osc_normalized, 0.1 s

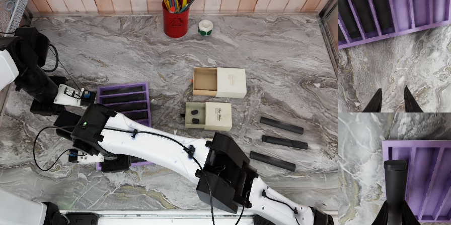R 176 145 45, -1 -2 -100, 99 11 -2, 20. L 303 305 97, -1 -7 -100, -99 10 1, 32. Camera 29 8 693, 40 1 -92, 0 -100 -1

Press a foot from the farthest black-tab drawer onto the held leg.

[0.003, 0.001, -0.018, 0.000, 0.000, 0.000, 1.00, 0.000, 0.000, 0.000, 0.000, 0.000, 0.000, 0.29]
